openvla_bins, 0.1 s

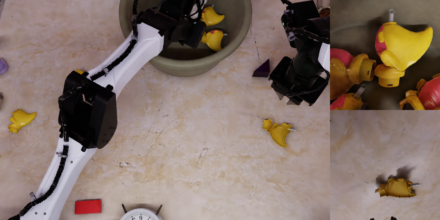R 275 -28 797, 4 41 91, 77 57 -29, 16. L 77 -221 966, 37 -19 91, 84 48 -24, 34. Camera 850, -4 -39 -92

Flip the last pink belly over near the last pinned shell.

128 128 128 128 128 128 43 123 127 116 123 128 122 94
